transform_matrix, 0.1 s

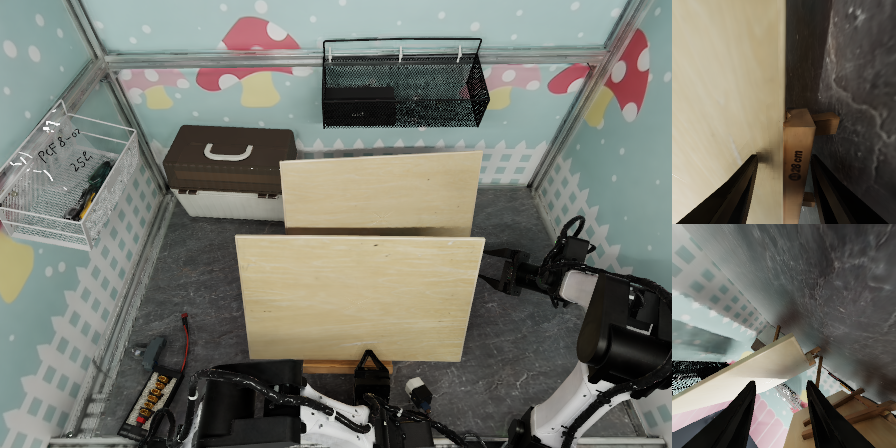R 396 -309 102, 58 70 -42, -75 25 -61, 52. L 169 -27 60, 93 0 -37, -37 1 -93, 56. Camera -122 44 880, 64 0 -77, 0 -100 0
right matrix: 0.324 -0.750 0.576 0.396 -0.671 0.247 0.699 -0.309 -0.667 -0.613 -0.423 0.102; gripper: 0.052
left matrix: -0.005 -0.370 0.929 0.169 -1.000 0.007 -0.003 -0.027 -0.005 -0.929 -0.371 0.060; gripper: 0.056

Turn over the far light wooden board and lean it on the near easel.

right matrix: 0.324 -0.750 0.577 0.396 -0.672 0.246 0.698 -0.309 -0.666 -0.614 -0.424 0.102; gripper: 0.051
left matrix: -0.006 -0.409 0.913 0.166 -1.000 0.015 0.000 -0.024 -0.013 -0.913 -0.409 0.051
